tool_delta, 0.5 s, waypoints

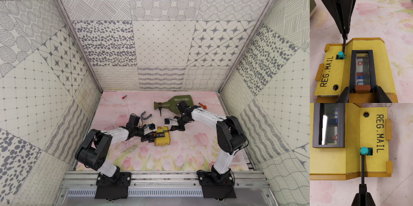R 129 811 423, -48 87 -6, -9 2 100, 8. L -2 803 375, 86 51 7, 8 1 -100, 34. Camera 882, 0 77 63, 100 0 0

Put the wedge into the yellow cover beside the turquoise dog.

R502501500499501501492 L472509503498490492466
